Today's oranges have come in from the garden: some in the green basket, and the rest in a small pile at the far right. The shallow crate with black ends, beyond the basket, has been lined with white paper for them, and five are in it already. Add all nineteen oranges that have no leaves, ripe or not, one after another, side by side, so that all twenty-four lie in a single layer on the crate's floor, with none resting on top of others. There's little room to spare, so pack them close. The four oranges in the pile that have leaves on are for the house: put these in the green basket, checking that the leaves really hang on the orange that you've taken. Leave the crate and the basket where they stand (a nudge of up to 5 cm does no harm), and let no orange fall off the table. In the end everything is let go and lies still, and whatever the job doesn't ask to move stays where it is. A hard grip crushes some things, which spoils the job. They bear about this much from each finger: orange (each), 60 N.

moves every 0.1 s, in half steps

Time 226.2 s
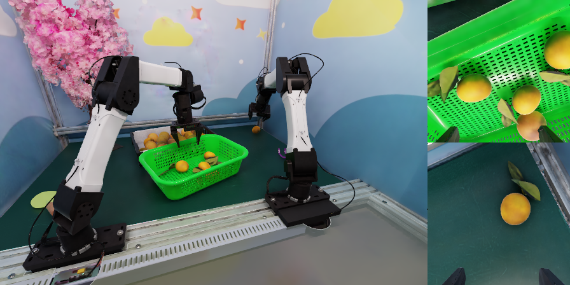C523 R559580515496584555599512490063 L477579425507600499596494527072

R530524525498510499500 L565466431485458498500
R527524521498508499500 L563474432485460498500
R524524518498508499500 L556482436484464501500
R521524515496506499500 L539484447486470502500
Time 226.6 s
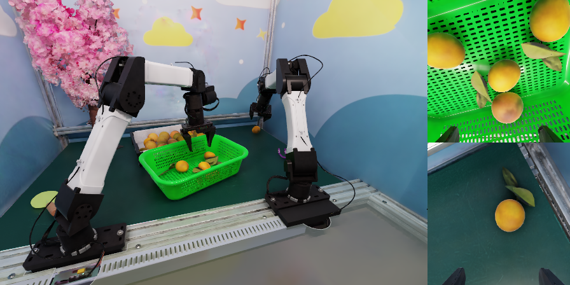C523 R561581517497583555599512488063 L488579417509599495591493541072

R520522513496506499500 L528484454487474504500
R518522513496506499500 L522480460490478503500
R517524510496504499500 L520478463490480503500
R517526508496504499500 L519478465493484504500
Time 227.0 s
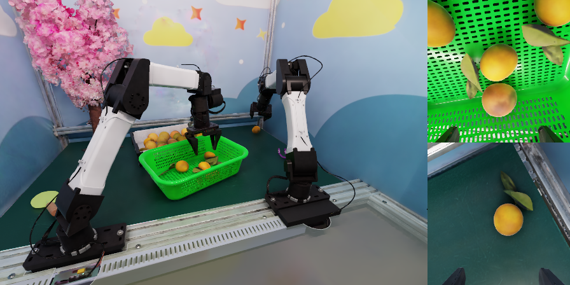C523 R562580518497583556598512487063 L493580413510599493587495549072

R516526506494504500500 L516478468493486504500
R516526506494504500500 L508478471493490504500
R514526506496504499500 L505476474493490504500
R514526504494504500500 L505476474495492504500
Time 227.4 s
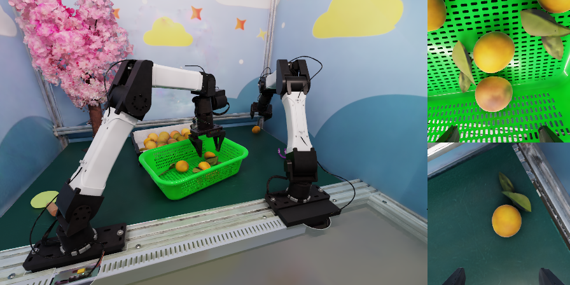C523 R563581519497583556598512486063 L496581411510599491585496552072

R513524502496504499500 L506476471495492504500
R509514504 L506478471495492504500
R504504501 L501476475495494504500
L496476480495494504500
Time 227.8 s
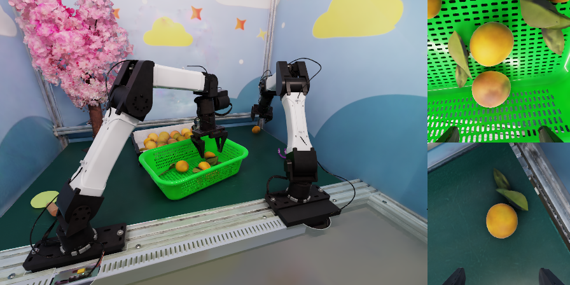C523 R564584519498584555598512485063 L498581409510599491585496553072

L493478483495496506500
L491476484497496505500
L491476484497496505500
L491474482497496505500
